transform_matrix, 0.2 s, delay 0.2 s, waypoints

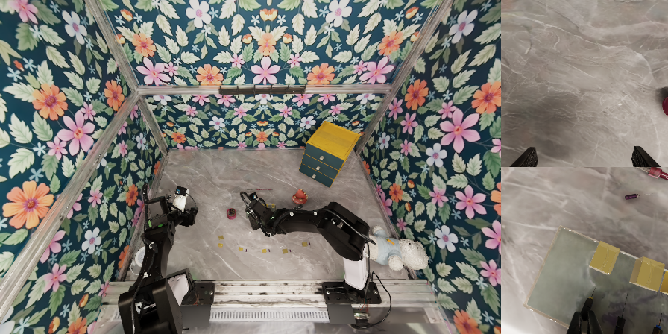R 306 39 21, 55 23 -81, 39 -92 0, 4. L 295 329 124, 73 -20 -66, -26 -97 1, 70. Camera -113 62 906, 63 0 -78, 0 -100 -1
right matrix: 0.741 0.392 0.546 0.306 0.318 -0.920 0.229 0.039 0.592 0.004 -0.806 0.021; gripper: 0.004
left matrix: 0.636 -0.256 0.728 0.295 -0.161 -0.967 -0.199 0.329 0.755 0.010 -0.656 0.124; gripper: 0.070

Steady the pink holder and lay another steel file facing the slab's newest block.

right matrix: 0.719 0.375 0.586 0.310 0.292 -0.927 0.235 0.041 0.631 0.002 -0.776 0.026; gripper: 0.000
left matrix: 0.627 -0.264 0.733 0.294 -0.168 -0.965 -0.204 0.329 0.760 0.005 -0.649 0.125
